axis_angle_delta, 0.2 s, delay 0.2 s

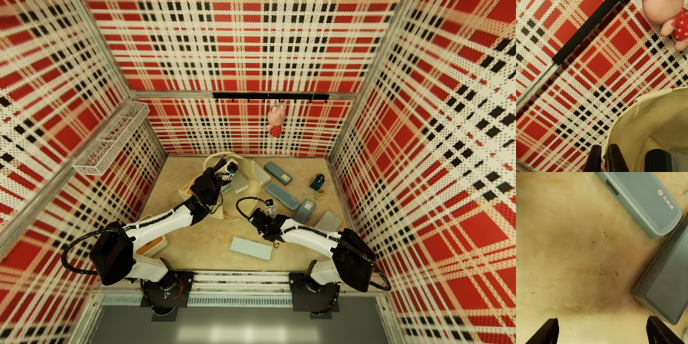R 231 -154 95, 57 -19 -80, 6 -96 27, 63. L 396 86 338, 99 -14 7, -5 -71 -71, 5. Camera -121 -65 895, 64 0 -77, 1 -100 1

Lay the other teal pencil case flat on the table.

right position: 1.0 5.4 4.1; rotation: 0.89 -0.31 -0.34 24.7; gripper: 6.4
left position: -0.1 -0.6 -0.8; rotation: 0.32 0.63 -0.70 1.6; gripper: 0.0
